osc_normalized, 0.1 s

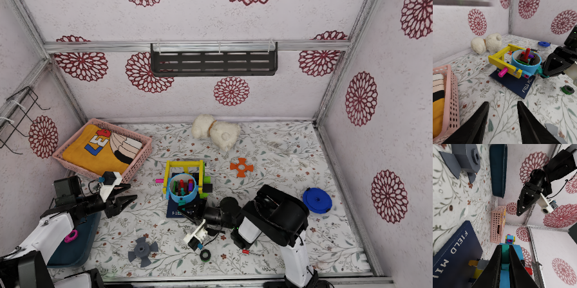R 243 58 109, 27 96 -9, -5 10 99, 10. L 286 233 156, 54 -76 -37, -81 -58 0, 45. Camera -136 -55 900, 65 -1 -76, -2 -100 0

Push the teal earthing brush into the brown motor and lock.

[-0.001, -0.001, -0.003, -0.004, 0.004, 0.001, 1.00, 0.000, 0.000, 0.000, 0.000, 0.000, 0.000, -0.04]
